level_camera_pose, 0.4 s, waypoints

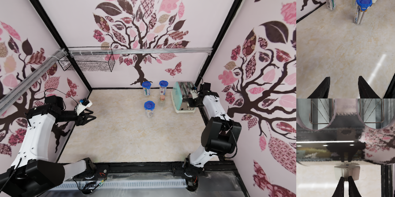R 332 635 469, -3 89 45, 100 2 2, 8. L -351 544 320, 56 70 45, 63 -1 -77, 47. Camera 796, -1 77 64, 100 1 0
R583659367497589545600502502008 L412636330556570545563499423047

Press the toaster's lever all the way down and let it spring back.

R583666369499587549600500503007 L412636330556570544563498422047
